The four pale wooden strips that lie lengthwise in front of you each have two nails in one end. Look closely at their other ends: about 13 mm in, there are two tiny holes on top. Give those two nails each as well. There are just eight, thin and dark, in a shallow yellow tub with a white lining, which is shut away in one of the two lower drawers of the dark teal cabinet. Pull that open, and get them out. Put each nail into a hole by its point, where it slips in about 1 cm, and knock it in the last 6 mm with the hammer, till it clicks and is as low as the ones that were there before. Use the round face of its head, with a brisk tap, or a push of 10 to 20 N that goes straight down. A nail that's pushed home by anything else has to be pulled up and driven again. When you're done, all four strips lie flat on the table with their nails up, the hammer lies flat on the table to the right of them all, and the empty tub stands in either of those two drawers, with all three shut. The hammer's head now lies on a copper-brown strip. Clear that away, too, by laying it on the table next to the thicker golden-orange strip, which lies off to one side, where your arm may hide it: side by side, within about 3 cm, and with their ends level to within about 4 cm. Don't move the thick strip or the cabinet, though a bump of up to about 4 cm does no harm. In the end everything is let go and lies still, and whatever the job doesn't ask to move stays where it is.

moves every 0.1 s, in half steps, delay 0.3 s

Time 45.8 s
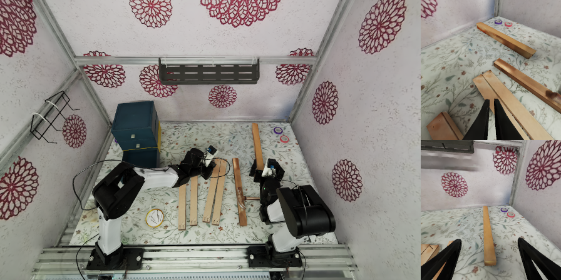C550 R569685370515506599599498485094 L507701377560559554568497427007

L334524367439498567500
L334512367439500567500
L336500369441500565500
L338490370441500563500
L338486368442500561500
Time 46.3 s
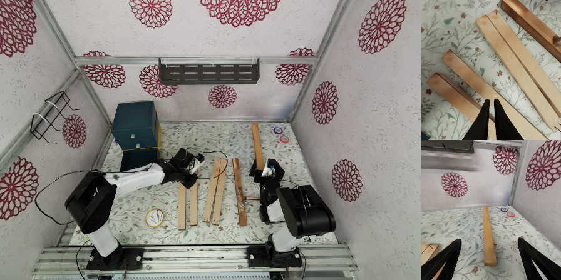C550 R569685370515506599599498485094 L482705358534590529571496430007

L338482366442500561500
L346480371444500557500
L351478373446500555500
L379492393454502544500
L406504415465502534500
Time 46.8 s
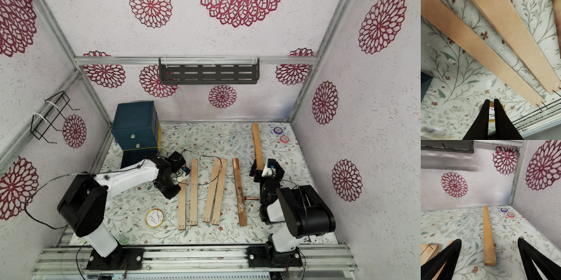C550 R569685370515506599599498485094 L457708338501600498574499432007

L437518441477504523500
L455532458482504516500
L468522470487504510500
L475510477489502509500
L478494481491502507500
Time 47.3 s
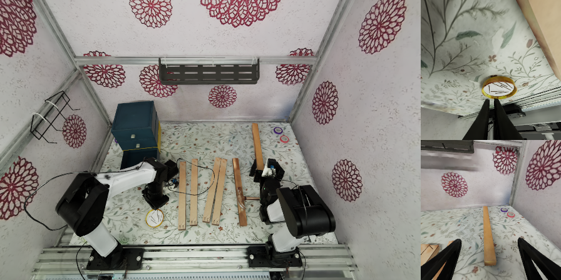C550 R569685370515506599599498485094 L442711326481596480574501433007

L477490479491502507500
L475488477489502509500
L475488477489502509500
L475488475489502509500
L479490477489502507500
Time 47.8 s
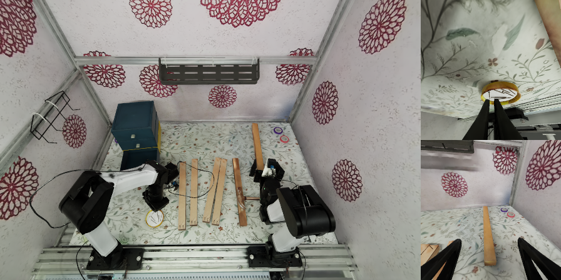C550 R569685370515506599599498485094 L441715325481596480574501433007

L484490482491500505500
L491492489
L499494496
L502496500
L504498503
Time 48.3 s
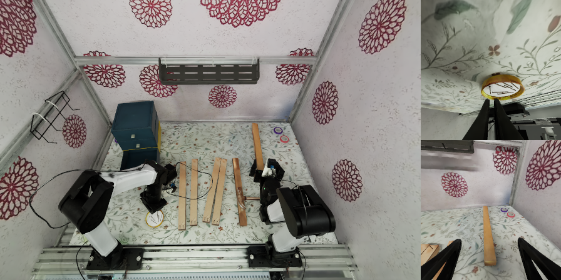C550 R569685370515506599599498485094 L438714323477594475574500432007

L504498503
L504498503
L504498503
hold
hold
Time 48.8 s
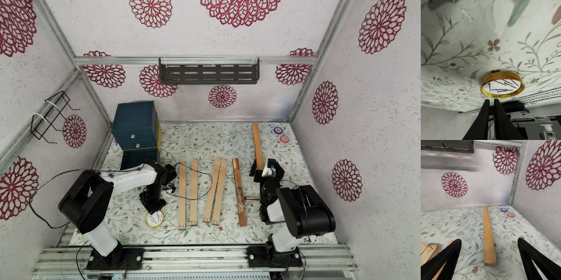C550 R569685370515506599599498485094 L438714322477594474574500432007

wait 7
L500510502
L496516503502496500500
L494522501
L492522499
L494524499
L496524501
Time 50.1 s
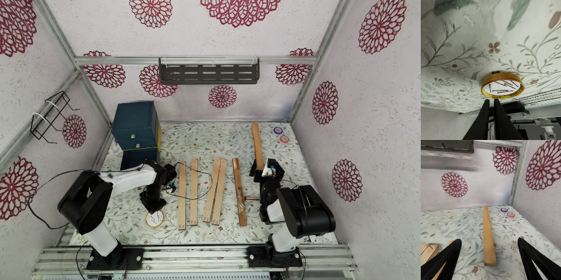C550 R569685370515506599599498485094 L438714322477594475574500432007

L496528499
L494526497
L494522497497496504500
L494518497497496504500
L494514497497496504500
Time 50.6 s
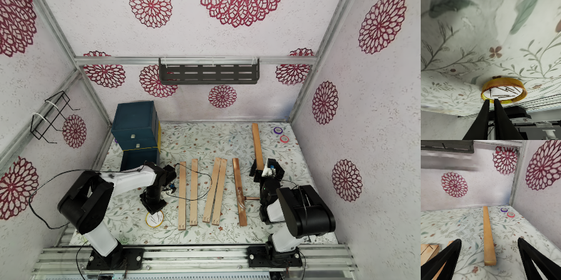C550 R569685370515506599599498485094 L438716323478595477574500433007

L493514495496496503500
L493514495496496503500
L493512495496498503500
L496506497
hold
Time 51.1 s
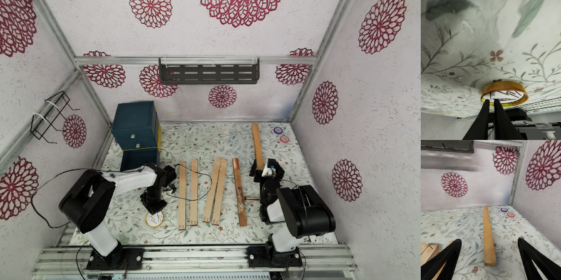C550 R569685370515506599599498485094 L438718323478595477574500433007

hold
L498506500
L498512500
L498510500
L500506500
hold
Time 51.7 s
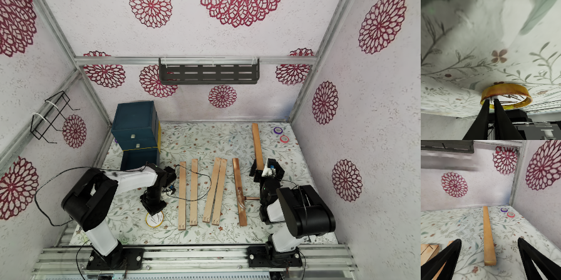C550 R569685370515506599599498485094 L437719322478594475575500434007

hold
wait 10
L500502502500500500494
L500502502500500500494
L502504502
L499504504
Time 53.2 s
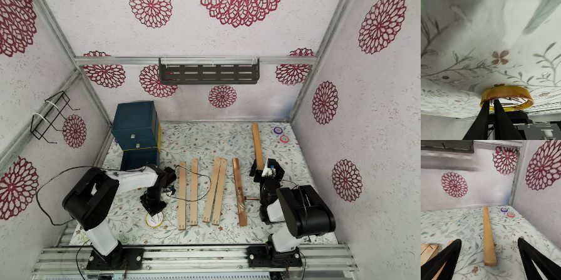C550 R569685370515506599599498485094 L437720322478594475575500434004

L499504504
L500504502
L501504504
L501502504
L499504504
L499480504
L502456502
L503430504502500498500
L505404507504500497500
L525394523516502486500
L540396532523502477500
L573404556538504459500
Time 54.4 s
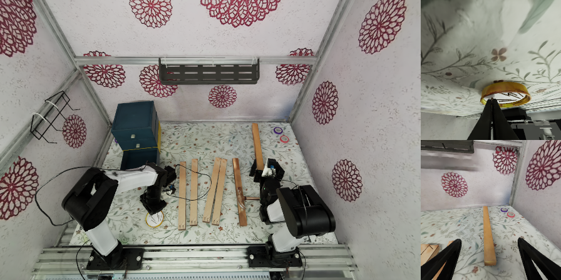C550 R569685370515506599599498485094 L438717323478594475575500434000

L601410578550506442500
L629412596562510429500
L649410612571512423500
L659412624575514419500
L664414631577514417500
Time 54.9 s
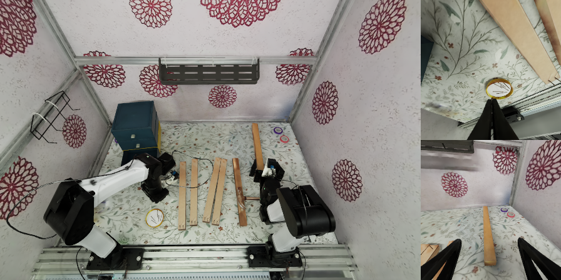C550 R569685370515506599599498485094 L448702334496600496575500434000

L668424633578512415500
L672424634578512415500
L679426641580512414500
L681426645582512414500
L668426633577512419500
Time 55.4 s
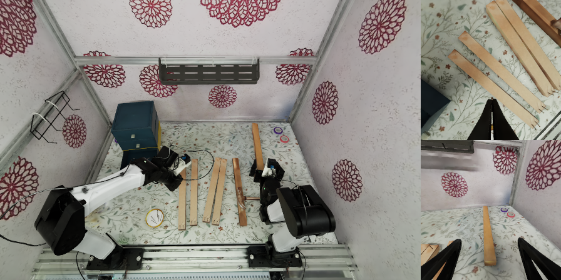C550 R569685370515506599599498485094 L472695354536587533571497430000

L655414623575512423500
L627414595563510438500
L605414576551510450500
L583428555537508463500
L571450544527508475500
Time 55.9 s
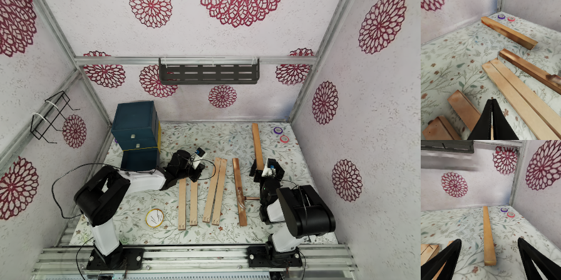C550 R569685370515506599599498485094 L498701377563555555567497426000

L558482532516508484500
L553500525511506491500
L545496522509506493500
L542486520509506493500
L536476519511504491500
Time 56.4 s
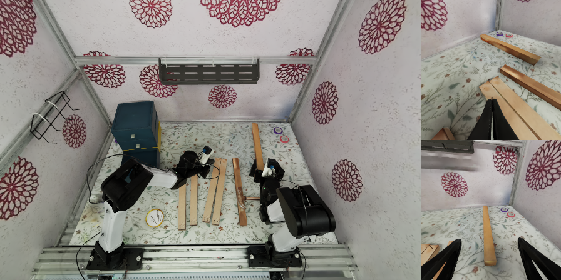C550 R569685370515506599599498485094 L508705386569542559566498425000

L534478517511504493500
L531474512511504493500
L527472510511504493500
L523472507509504493500
L522472505509504493500
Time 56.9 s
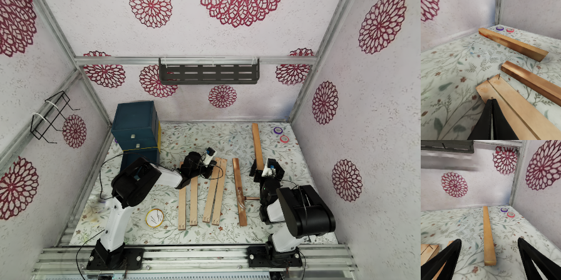C550 R569685370515506599599498485094 L511711388569543558566498425000

L522472505509504495500
L522472505509504495500
L519472507509504495500
L513474506507502495500
L507480505506502497500
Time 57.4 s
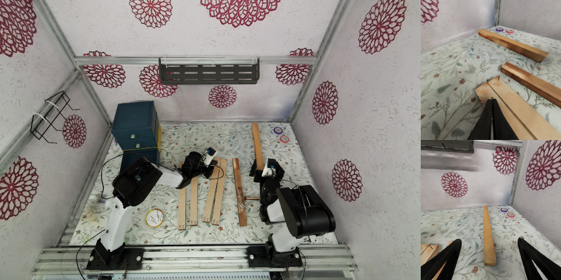C550 R569685370515506599599498485094 L512710388569542559565498424000

L504486503
L504488503
L504490503
L502492500
L502494500
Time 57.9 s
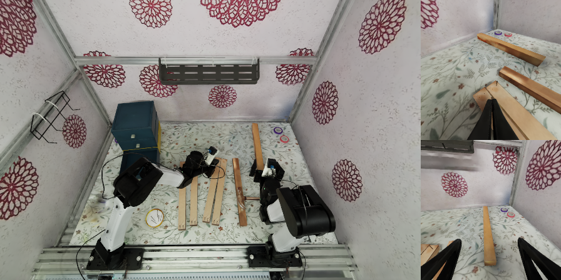C550 R569685370515506599599498485094 L514708389570540559565499424000

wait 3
L508500503
L513502508
L515504510
L515516508
L512530504494500503500
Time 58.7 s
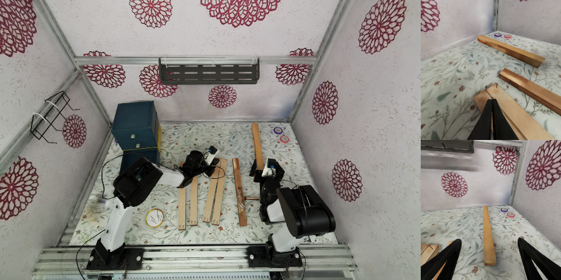C550 R569685370515506599599498485094 L515706390571537560564500423000

L512532504493500505500
L506532501491500505500
L504530501491498505500
L504530503493498505500
L502530500493498505500
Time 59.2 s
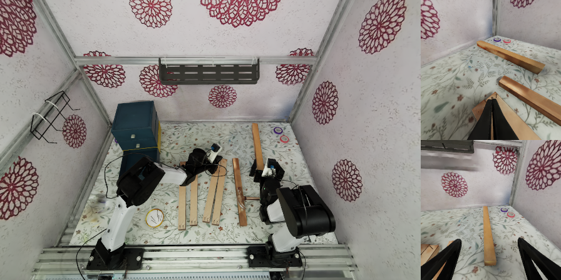C550 R569685370515506599599498485094 L519705392572535560564500423000

L498530500491498505500
L494530497491498505500
L494528497491498505500
L494526497493498505500
L494526497493498505500
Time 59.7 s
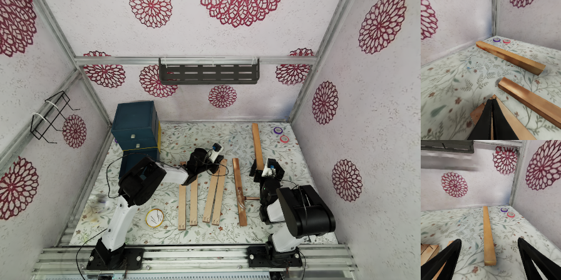C550 R569685370515506599599498485094 L520705393572535559563500423000

L494524497494498503500
L496518499496498503500
L496510501
hold
L497496504
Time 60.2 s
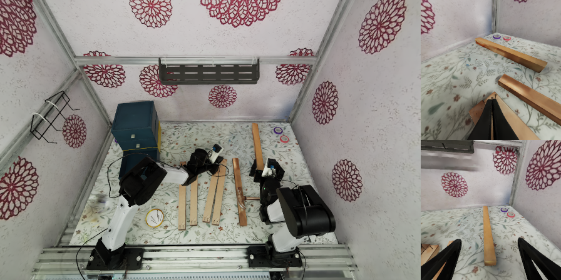C550 R569685370515506599599498485094 L520708392572538559563500423000

L500496502
L500496502
L500496502
L500496502
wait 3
L502498502
L503500504
L505502507
L505506507
L503514504
L502518502
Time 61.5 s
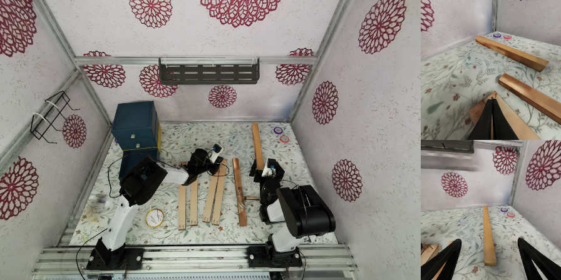C550 R569685370515506599599498485094 L520708393571538559564499423000

L500520500
L500520500
L500522500
L500522498
L498524498
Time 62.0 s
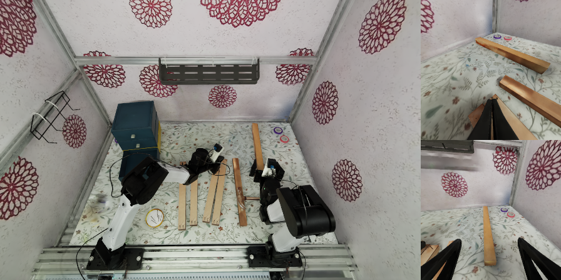C550 R569685370515506599599498485094 L521708394572538559564499423000

L500524498
L500518498
L500510500
hold
hold
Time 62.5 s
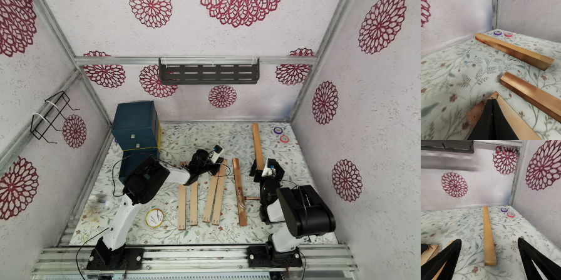C550 R569685370515506599599498485094 L521712393571540558564499423000

hold
L502500500502500498514
L500502500500500498508
L500502500500500498505
hold
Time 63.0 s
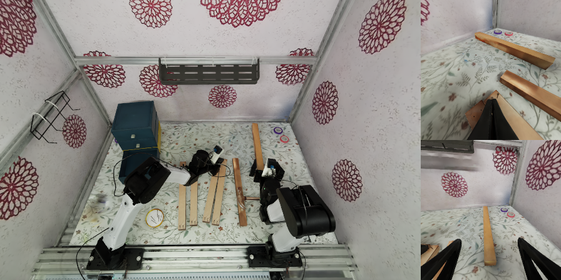C550 R569685370515506599599498485094 L521713394571539558564499423002

L498504498
L498504498
L498504498
L491498493
L484492486
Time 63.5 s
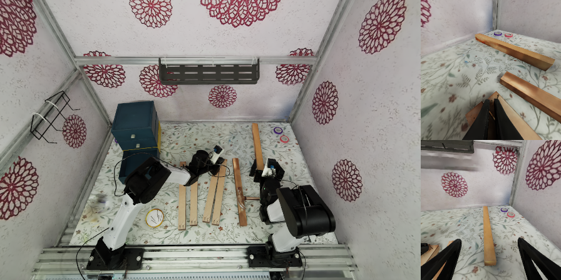C550 R569685370515506599599498485094 L521712394571538559564499423007

L478476481
L477454479
L471436474496498501500
L467416471494496499500
L445420454478480499500
L424436435460466499500
L398464414439450500500
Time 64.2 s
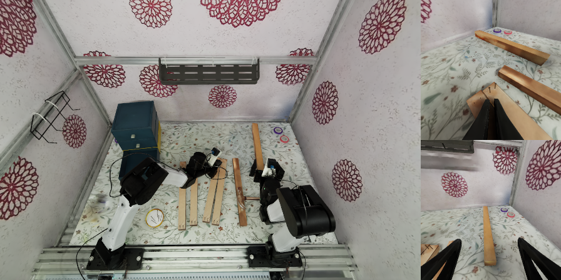C550 R569685370515506599599498485094 L517711389571541558564498423007

L384486400427440500500
L375502389417434503500
L366512383413432505500
L360518381408428506500
L354524372406428508500
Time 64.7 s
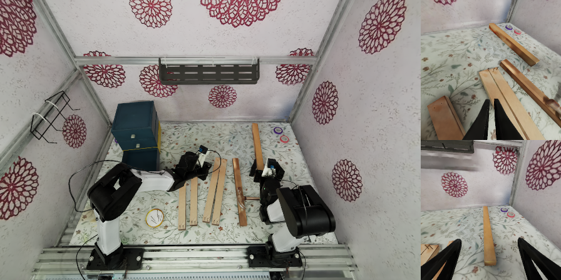C550 R569685370515506599599498485094 L501702376558555560579478443007

L350526365404428510500
L345528359404428510500
L346524355402428509500
L351522347400430507500
L355516342400432507500
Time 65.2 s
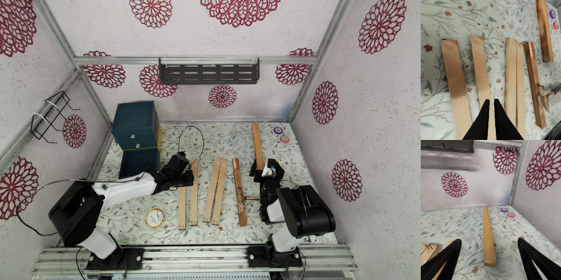C550 R569685370515506599599498485094 L476702355535584542592461502007

L358512336399434505500
L370508336403438503500
L382504339407442502500
L417510364427460500500
L446518390444474499500
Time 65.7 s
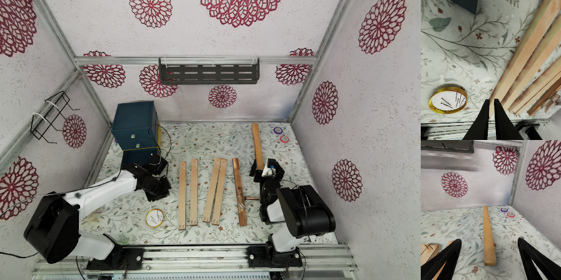C550 R569685370515506599599498485094 L452705336524597510581475554007

L476530420464488499500
L489538444474494499500
L493528459482496498500
L496512471486496498500
L497498475490498499500
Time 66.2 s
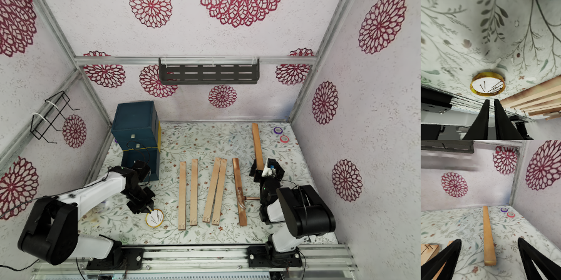C550 R569685370515506599599498485094 L439711320524596484566496575007

L495494473490498499500
L496494471488498500500
L494492469488498500500
L494492469488498500500
L494494471488498500500
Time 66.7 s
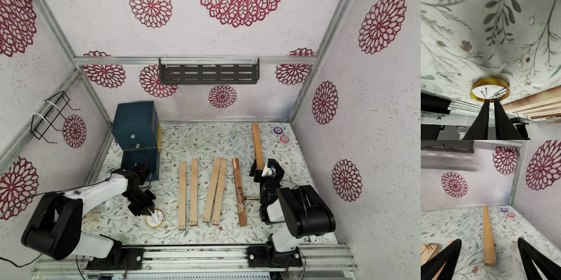C550 R569685370515506599599498485094 L439714319525595483565496576007

L495494479492498501500
L497494490
L499496496
hold
hold
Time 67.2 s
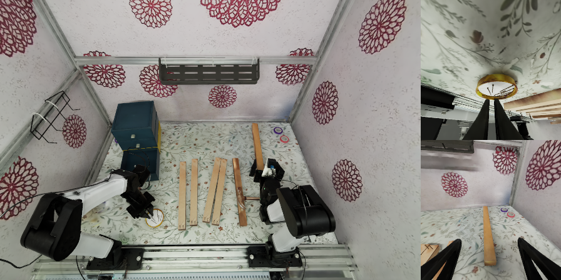C550 R569685370515506599599498485094 L438714315525594478564501576007

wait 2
L503510504502502500500
L507516507502504500500
L511522508502506500500
L511524508502506500500
L509526505
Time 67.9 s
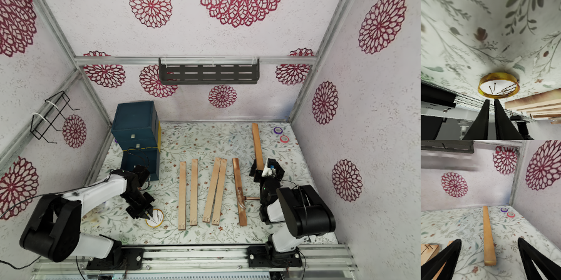C550 R569685370515506599599498485094 L438713315525594478564501577007

L507526505
L505528505
L505524505
L505518505
L505512505
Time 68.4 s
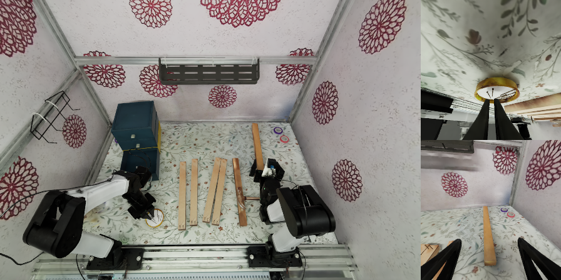C550 R569685370515506599599498485094 L439716316525594478565501576007

L503510504
L504510503
L502508500
L502506500
hold
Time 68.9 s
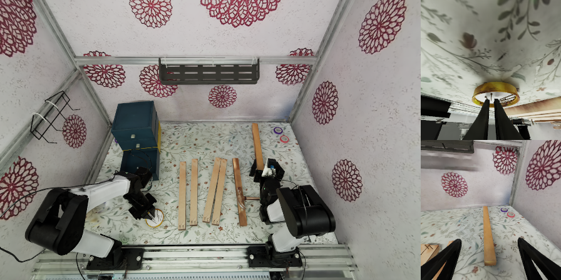C550 R569685370515506599599498485094 L439718316525594478565500576007

hold
hold
L498506500
L498510500
L498510500
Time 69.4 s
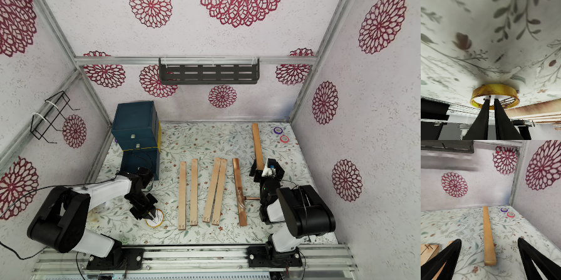C550 R569685370515506599599498485094 L440719316525594478566500575007

L500506502
L500504502
L500504502
hold
L500504502
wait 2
L500502502500500500494
L500504502500500500494
L498504500
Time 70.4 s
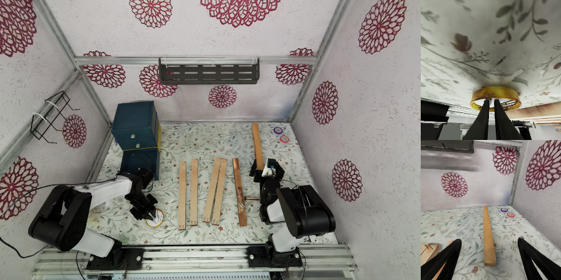C550 R569685370515506599599498485094 L440720316524594478566501575007

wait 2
L498504500
hold
L498504500
L498504500
L498480500
L498456500
L500428502502502500500
L503402506506504501500
L519400525522516499500
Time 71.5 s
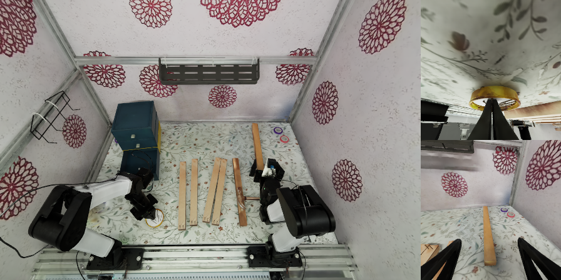C550 R569685370515506599599498485094 L440720316525594477566501575000

L532412532534526500500
L557422558558544502500
L575424587580556503500
L592422615599564499500
L599416636611568497500
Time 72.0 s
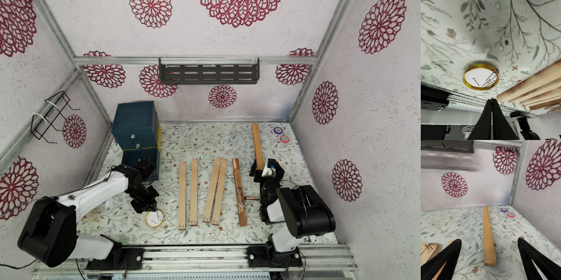C550 R569685370515506599599498485094 L446705322524596490574488566000

L603416649618568495500
L612412660622570492500
L623416668624572490500
L627428668624574492500
L635440667626574492500
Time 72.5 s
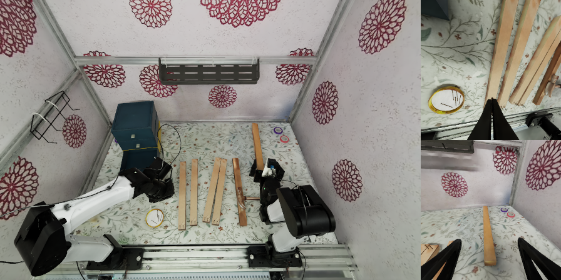C550 R569685370515506599599498485094 L463697339529592527592465519000

L643432668630576491500
L644422660627574486500
L640410650623572482500
L615406624601558481500
L594406599583544481500
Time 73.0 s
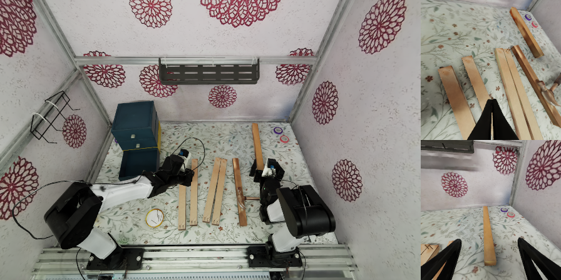C550 R569685370515506599599498485094 L486699366551565557585472456000

L570432566558530486500
L556466552540520491500
L541496542525512497500
L537512539516508500500
L532504532512506498500
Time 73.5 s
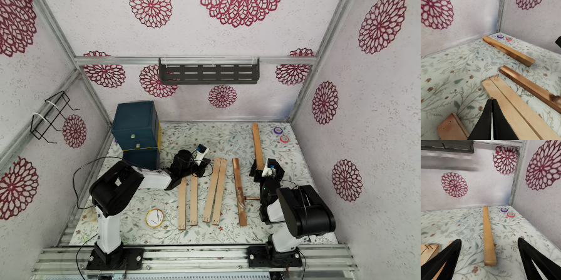C550 R569685370515506599599498485094 L504699383570540559567493426000

L528492532513504496500
L523486527513504496500
L523484527513504496500
L521476523513504496500
L517470520515504494500
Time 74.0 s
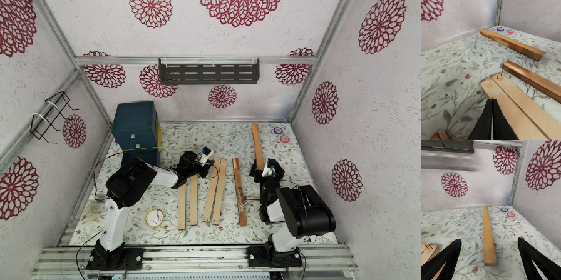C550 R569685370515506599599498485094 L507709387569543558565495424000

L516462518515504494500
L516462516515502494500
L516462516513502494500
L516462518513502494500
L514464516513502494500
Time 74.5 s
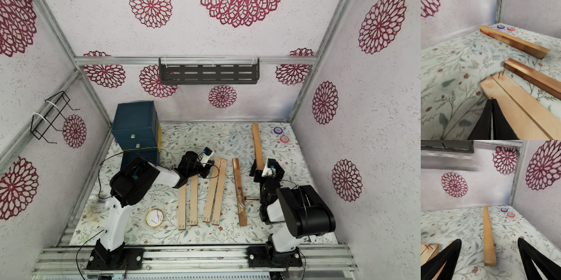C550 R569685370515506599599498485094 L508712388569544557565496424000

L509474511511502495500
L503488504504502497500
L502494502
hold
hold
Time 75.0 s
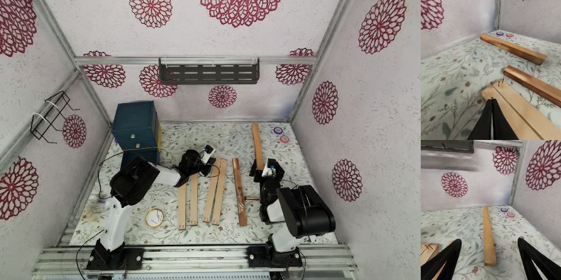C550 R569685370515506599599498485094 L510707390571539559564499423000

hold
hold
hold
hold
hold
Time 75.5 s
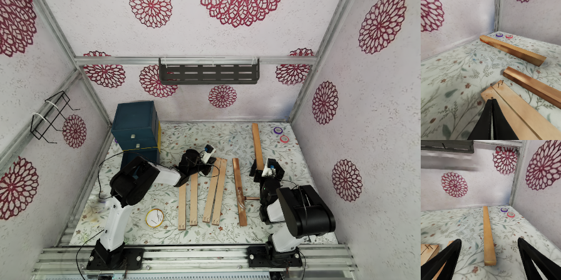C550 R569685370515506599599498485094 L510707390571538559564499423000

L505506505
L511508511
L511510511
L509514509
L507516507
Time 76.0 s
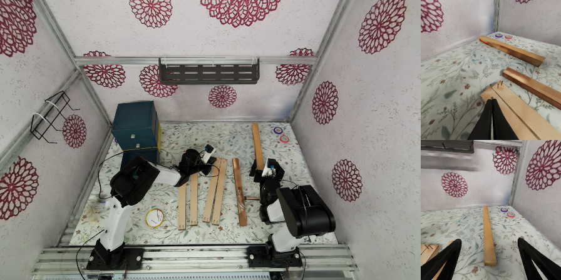C550 R569685370515506599599498485094 L511706391572538558563499423000

L507518509
L503516504
L504516503
L504516503
L504514503
